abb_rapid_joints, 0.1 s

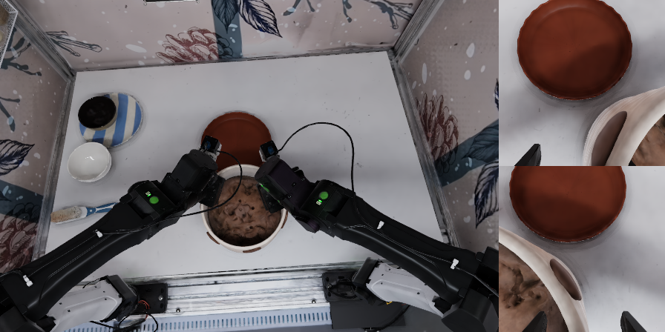R joints 49 76 56 -39 16 23, 248 -89 143, 51 19 -84, 37 -93 2, 56. L joints -46 80 57 -32 -12 -15, 273 69 145, 52 -26 -81, -46 -89 -1, 56. Camera 27 -23 840, 36 -1 -93, -6 -100 -1
T_ROB_R: MoveAbsJ [48.8,76.3,55.6,-39.5,16.4,22.6], vmax, fine, tool0;
T_ROB_R: g_MoveTo 55.7;
T_ROB_L: MoveAbsJ [-45.5,80.0,56.9,-31.7,-11.6,-15.3], vmax, fine, tool0;
T_ROB_L: g_MoveTo 56.4;

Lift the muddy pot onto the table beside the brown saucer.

T_ROB_R: MoveAbsJ [48.8,74.7,55.2,-40.2,15.5,23.6], vmax, fine, tool0;
T_ROB_R: g_MoveTo 56.9;
T_ROB_L: MoveAbsJ [-45.6,77.8,56.6,-35.3,-8.5,-15.1], vmax, fine, tool0;
T_ROB_L: g_MoveTo 57.1;
